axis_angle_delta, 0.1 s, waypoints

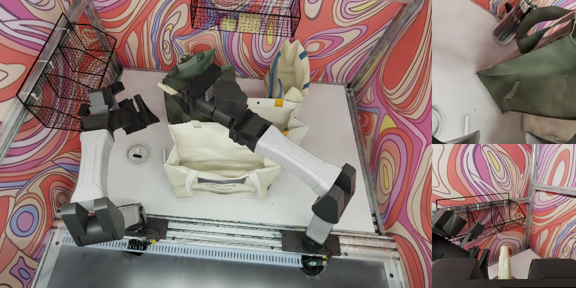R 303 173 382, 50 87 -2, 87 -50 0, 15. L 306 287 217, 69 -34 -63, 11 -82 56, 62. Camera -155 27 961, 48 3 -88, 9 -100 1

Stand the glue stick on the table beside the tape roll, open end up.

right rotation: 0.26 0.49 -0.83 0.5; gripper: 0.0
left position: -0.8 -2.2 11.1; rotation: -1.00 -0.08 -0.04 29.4; gripper: 6.2
